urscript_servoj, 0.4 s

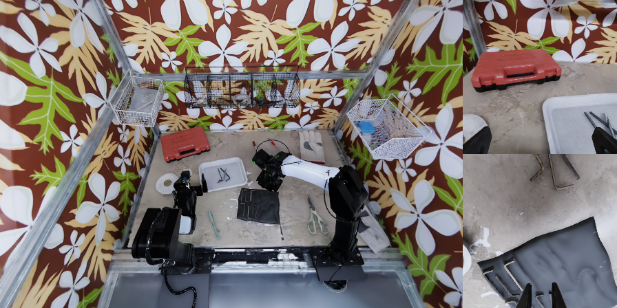R joints 40 111 85 -57 -1 76, 296 -56 73, 8 6 -100, -60 -80 -9, 16. L joints -5 85 8 67 -6 -3, 345 290 125, 98 1 -18, 2 -100 3, 94. Camera -118 114 892, 61 -1 -79, -5 -100 -2
servoj([0.6917, 1.9445, 1.4754, -0.9925, -0.0105, 1.3287]) # right
rq_move(211) # right
servoj([-0.0787, 1.4786, 0.1401, 1.1713, -0.1084, -0.0483]) # left
rq_move(0) # left

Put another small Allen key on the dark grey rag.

servoj([0.3929, 2.1371, 1.7761, -1.1036, -0.0197, 1.5856]) # right
rq_move(210) # right
